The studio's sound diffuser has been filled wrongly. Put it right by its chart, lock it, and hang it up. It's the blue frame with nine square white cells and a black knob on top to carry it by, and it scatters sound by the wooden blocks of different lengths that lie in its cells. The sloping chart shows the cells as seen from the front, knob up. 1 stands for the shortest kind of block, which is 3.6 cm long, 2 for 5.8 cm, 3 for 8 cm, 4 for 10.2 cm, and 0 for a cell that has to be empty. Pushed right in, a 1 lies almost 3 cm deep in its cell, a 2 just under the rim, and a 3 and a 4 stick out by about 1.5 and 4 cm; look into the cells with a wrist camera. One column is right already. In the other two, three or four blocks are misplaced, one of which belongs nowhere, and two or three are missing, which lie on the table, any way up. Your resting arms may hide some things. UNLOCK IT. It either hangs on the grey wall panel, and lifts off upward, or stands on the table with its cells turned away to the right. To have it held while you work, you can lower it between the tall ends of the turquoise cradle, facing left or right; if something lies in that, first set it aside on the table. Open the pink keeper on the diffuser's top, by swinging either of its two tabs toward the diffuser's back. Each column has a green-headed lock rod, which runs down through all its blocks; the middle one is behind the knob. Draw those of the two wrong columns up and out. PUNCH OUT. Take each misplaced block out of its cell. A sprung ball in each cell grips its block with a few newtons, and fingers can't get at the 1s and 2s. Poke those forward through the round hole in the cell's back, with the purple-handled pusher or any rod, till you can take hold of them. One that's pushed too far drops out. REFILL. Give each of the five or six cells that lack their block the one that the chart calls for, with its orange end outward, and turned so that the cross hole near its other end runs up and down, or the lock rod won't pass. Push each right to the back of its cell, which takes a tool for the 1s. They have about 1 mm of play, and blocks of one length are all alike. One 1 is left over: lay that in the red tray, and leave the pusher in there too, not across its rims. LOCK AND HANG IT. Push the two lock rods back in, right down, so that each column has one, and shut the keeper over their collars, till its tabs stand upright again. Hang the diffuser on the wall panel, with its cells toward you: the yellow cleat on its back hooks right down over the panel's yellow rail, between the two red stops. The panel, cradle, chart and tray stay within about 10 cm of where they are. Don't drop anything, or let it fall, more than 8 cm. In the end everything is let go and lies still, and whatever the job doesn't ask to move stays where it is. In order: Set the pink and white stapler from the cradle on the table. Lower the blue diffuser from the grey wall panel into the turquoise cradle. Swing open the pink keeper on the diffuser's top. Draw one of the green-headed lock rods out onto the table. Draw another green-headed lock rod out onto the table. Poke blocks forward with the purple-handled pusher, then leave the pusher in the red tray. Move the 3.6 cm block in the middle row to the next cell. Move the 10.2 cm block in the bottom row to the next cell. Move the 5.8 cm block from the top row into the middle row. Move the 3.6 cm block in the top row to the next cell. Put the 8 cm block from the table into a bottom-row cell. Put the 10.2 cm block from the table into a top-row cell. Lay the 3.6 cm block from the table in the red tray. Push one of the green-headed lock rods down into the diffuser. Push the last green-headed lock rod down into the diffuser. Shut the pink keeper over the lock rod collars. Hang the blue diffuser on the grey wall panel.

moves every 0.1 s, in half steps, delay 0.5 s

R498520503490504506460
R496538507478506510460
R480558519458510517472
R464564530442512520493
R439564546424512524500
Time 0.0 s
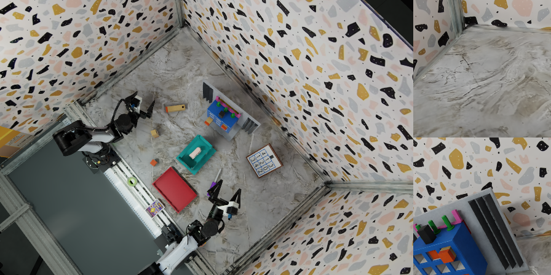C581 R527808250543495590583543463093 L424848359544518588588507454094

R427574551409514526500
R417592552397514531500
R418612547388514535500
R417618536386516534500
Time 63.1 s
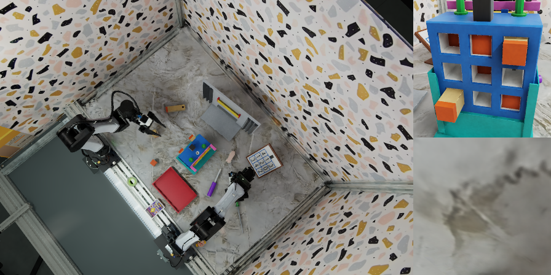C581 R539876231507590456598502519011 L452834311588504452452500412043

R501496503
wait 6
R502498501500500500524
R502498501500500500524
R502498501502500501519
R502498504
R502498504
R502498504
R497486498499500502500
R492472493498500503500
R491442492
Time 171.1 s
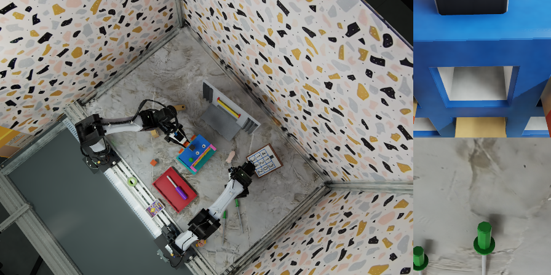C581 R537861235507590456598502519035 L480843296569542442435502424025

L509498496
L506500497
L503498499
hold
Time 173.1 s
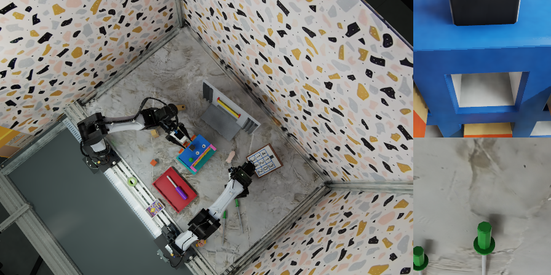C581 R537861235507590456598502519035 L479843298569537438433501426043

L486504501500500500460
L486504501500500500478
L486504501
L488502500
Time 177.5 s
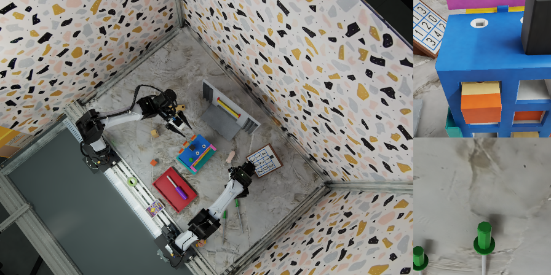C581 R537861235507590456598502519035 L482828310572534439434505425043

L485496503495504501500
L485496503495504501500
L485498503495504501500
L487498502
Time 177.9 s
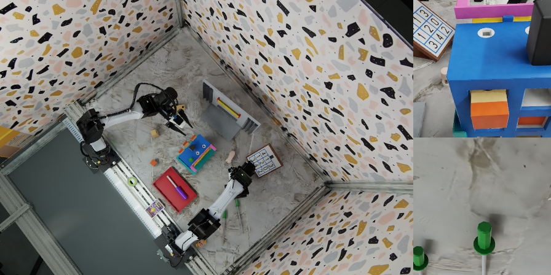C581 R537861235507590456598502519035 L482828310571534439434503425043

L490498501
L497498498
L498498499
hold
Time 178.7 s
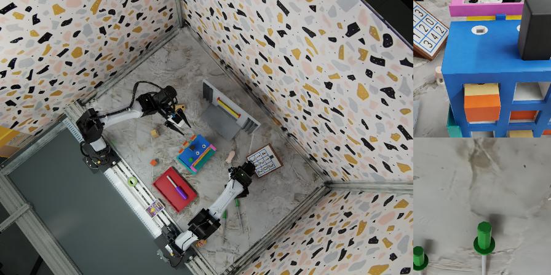C581 R537861235507590456598502519035 L480828311570533436432501426043

L522504490499496497500
L534512478
L539524467
L534532464
L528536472499496506500
L522530482499494506500
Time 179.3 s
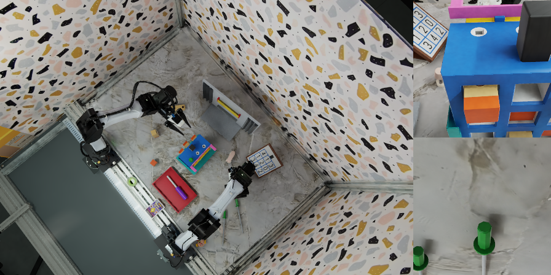C581 R537861235507590456598502519035 L481827311570532437433502426043

L518526485500494504500
L514524487501494505500
L510524487501496505500
L508524491500494507500
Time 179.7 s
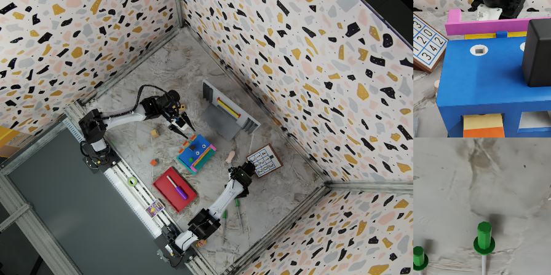C581 R537861235507590456598502519035 L486828305570530435431503427043

L506522494499494506500
L503520495500494504500
L503520495500496504500
L500522496500496507500
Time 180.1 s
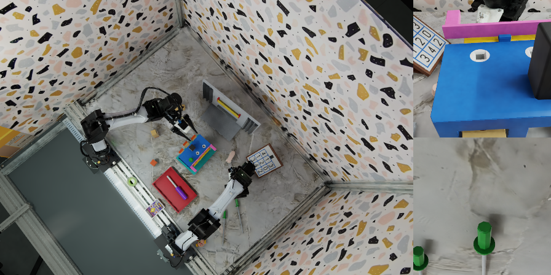C581 R537861235507590456598502519035 L488829304570530435431503427043

L500520496500496507500
L500520496500496504500
L499514497
L501506498
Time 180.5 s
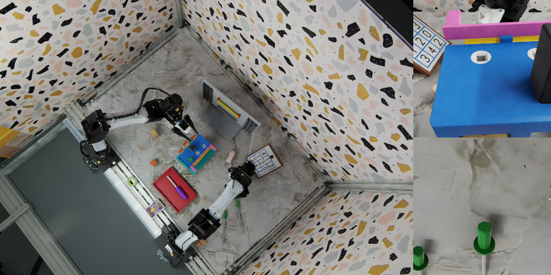C581 R537861235507590456598502519035 L488829304570530436432503427043

L503498502
L502496501
hold
L500498500500502500460
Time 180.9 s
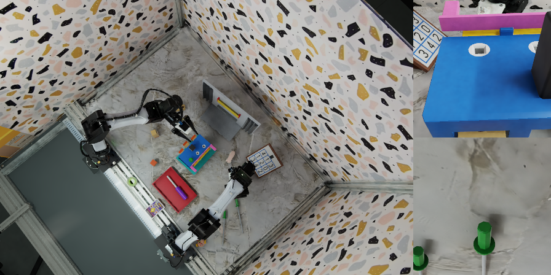C581 R537861235507590456598502519035 L488832303570532437433501426043

L500498500500502500460
L500498500500500500476
L500498500500500500476
L500498500500500500476
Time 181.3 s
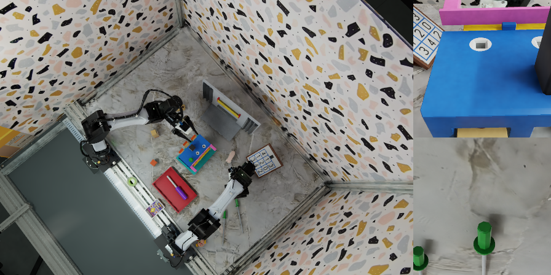C581 R537861235507590456598502519035 L488832303571532437433501425043

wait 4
L492498507
L483500513500502500490
L469502522
L457502526
L440504540
L427504548501502503490
L422502540504500505490
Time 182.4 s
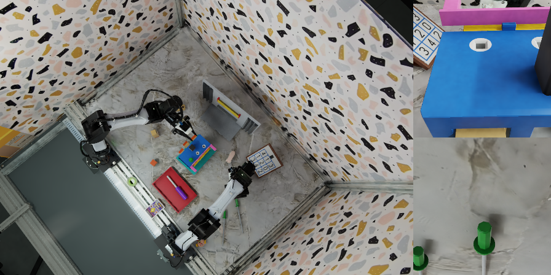C581 R537861235507590456598502519035 L488832303571532437433502426025

L424492521505504503490
L432482482509508505490
L437480457510510506490
L456482447510508506490
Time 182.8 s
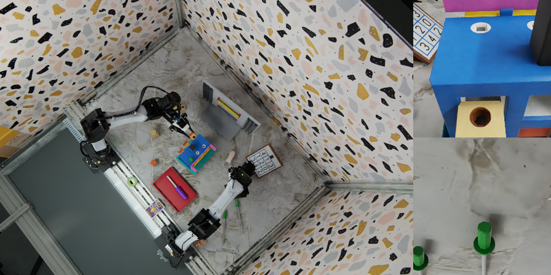C581 R537861235507590456598502519035 L483834310571533437434500425025

L474488448509504505490
L501492450505502503490
L516496456
L520494470
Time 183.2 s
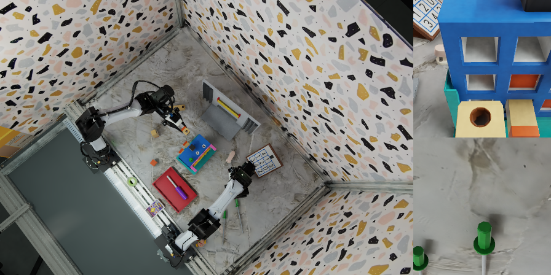C581 R537861235507590456598502519035 L474834313569538438434500425025

L516492479501498498490
L511494488
L510494490
L508494491
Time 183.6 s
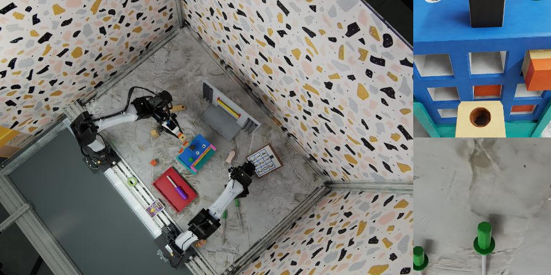C581 R537861235507590456598502519035 L473833304566542437431500428025

L508496491
L505496496
L502498497
hold
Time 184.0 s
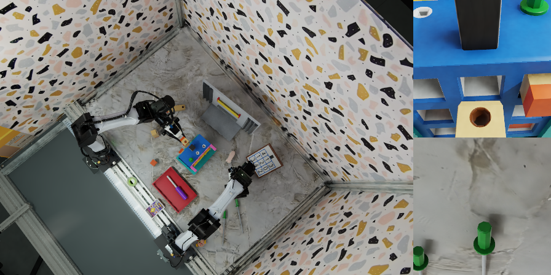C581 R537861235507590456598502519035 L475832301566542437431501428025

hold
hold
hold
hold
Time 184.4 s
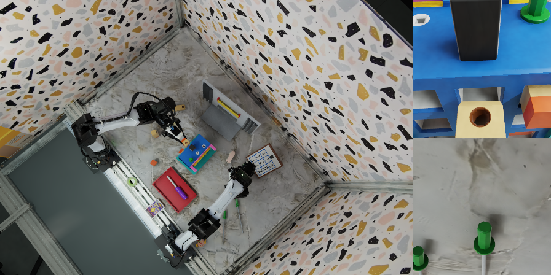C581 R537861235507590456598502519035 L476832300566542438431501428025

hold
L498494499
L500492500
L499492502
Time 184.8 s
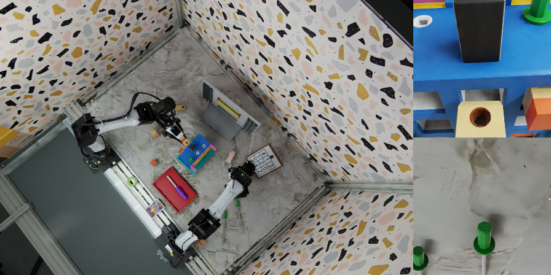C581 R537861235507590456598502519035 L477832300566542438431501427025

L500492500
L501492498500500496490
L503492499
L503494499499498495490
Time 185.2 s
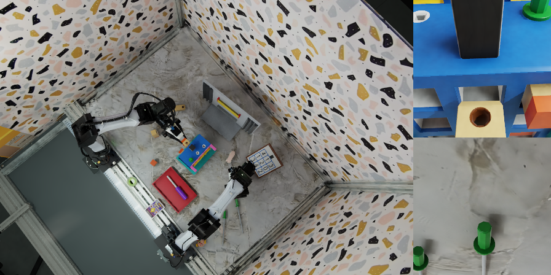C581 R537861235507590456598502519035 L477833300566542438431501427025

L502498497
L500500496498498496490
L503498495
L506500494
L505500496
hold
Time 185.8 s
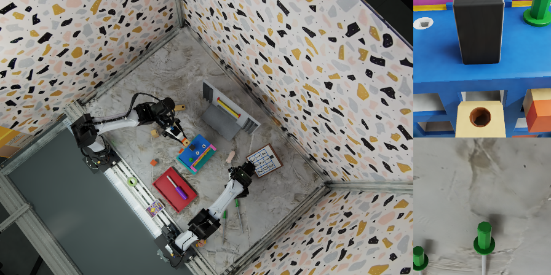C581 R537861235507590456598502519035 L477832300568540438432502427025

hold
hold
hold
hold
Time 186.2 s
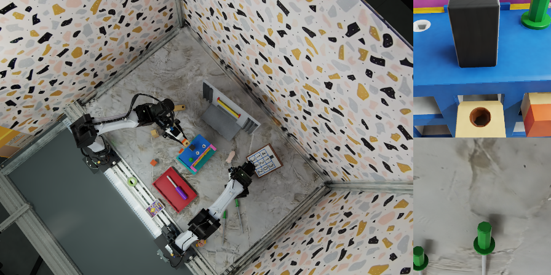C581 R537861235507590456598502519035 L477832299568539438432502427025

hold
hold
L503500499
L506498497
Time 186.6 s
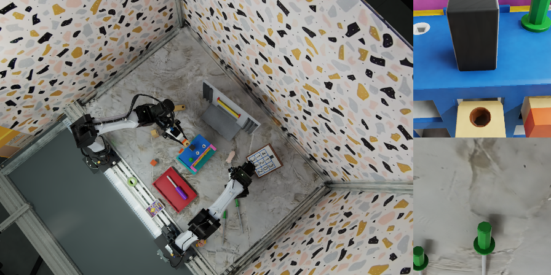C581 R537861235507590456598502519035 L477832299569539438432502426025

L511498493
L516498488
L517498491
L518498492
L519498488
L518498489
L516500488
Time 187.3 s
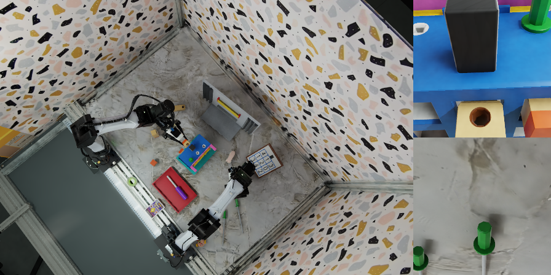C581 R537861235507590456598502519035 L478832298569539439433502426025

L516500488
L515500490
L514500492
L511500493
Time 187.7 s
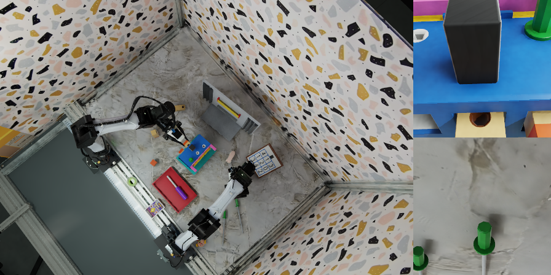C581 R537861235507590456598502519035 L479832297569540440434503425025

L510500494
L510500494
L510500494
L509498496
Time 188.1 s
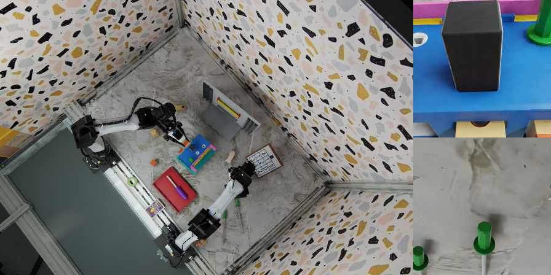C581 R537861235507590456598502519035 L480832296570540440434503425025

L505498499
hold
hold
hold
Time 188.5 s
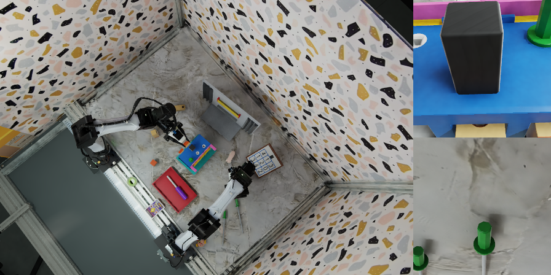C581 R537861235507590456598502519035 L481832296569540440433503425025

hold
hold
L499500502500500500514
L500500500500500500513
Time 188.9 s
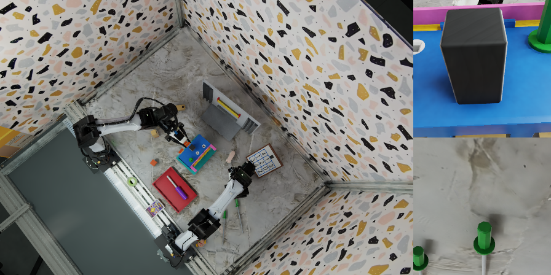C581 R537861235507590456598502519035 L481832295569539439433502426025

L498500499500500500511
hold
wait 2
L488502509
L477504519
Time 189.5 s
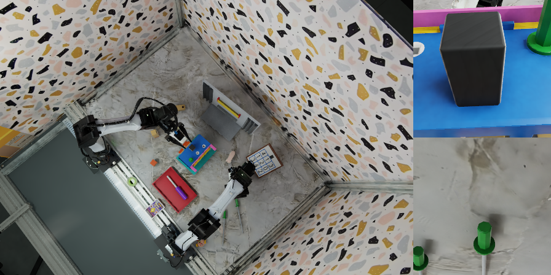C581 R537861235507590456598502519035 L481832295568539438432502426037

L463506532501492503509
L454508545502486504509
L432516542501464510505
L421520538501446514500
L388538539501418522500
L371546553503398527500
L353554563505384531500
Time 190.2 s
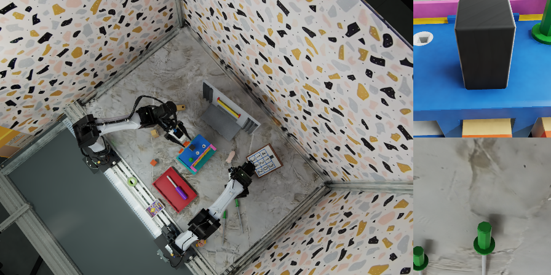C581 R537861235507590456598502519035 L479833299570539440435501424045

L348558568505380531500
L358560564504388530500
L364566556501398531500
L387562553500414528500
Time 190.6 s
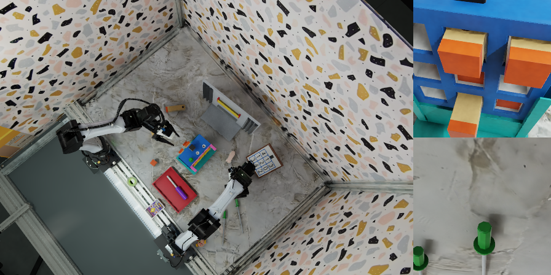C581 R537861235507590456598502519035 L460838302579547462459495409045

L402558546499428525500
L424552540501444522500
L443540532503456515500
L462530527504468509500
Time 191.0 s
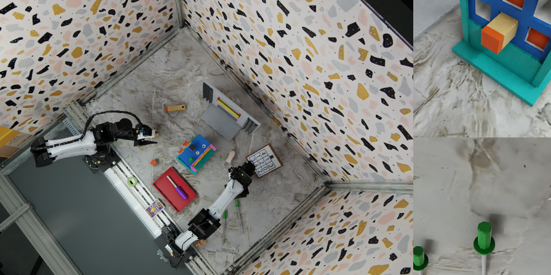C581 R537861235507590456598502519035 L439841307584553504506497400045

L474522522504478505500
L481518521504482505500
L485514519505486503500
L487514515505488503500
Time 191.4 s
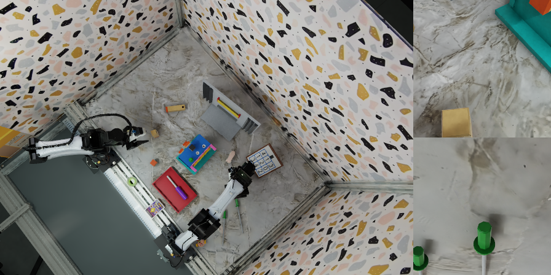C581 R537861235507590456598502519035 L428845309577560522529497404045

L489512515505490503500
L491510511503492502500
L495506509
L497502505
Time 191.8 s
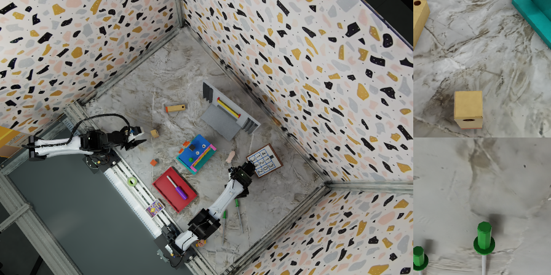C581 R537861235507590456598502519035 L426846310574561526535497406045

hold
hold
hold
L520500502501506494500
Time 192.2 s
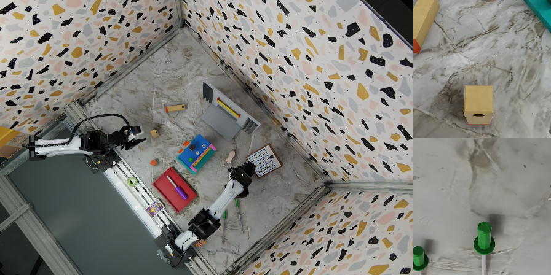C581 R537861235507590456598502519035 L424848311573562530539499408045

L539500504502510488500
L562518512503512486500
L579530520503514486500
L572540518504512489500
L563534515504510489500
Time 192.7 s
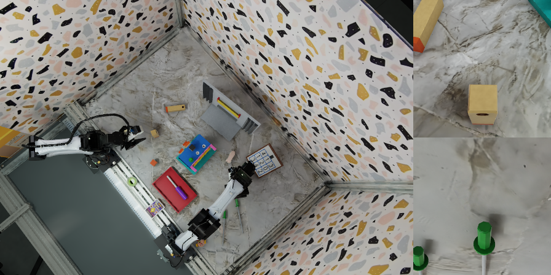C581 R537861235507590456598502519035 L424848312573561531539500408045

L549516507503510486500
L538506506503508486500
L528496504504506489500
L519498499502506492500
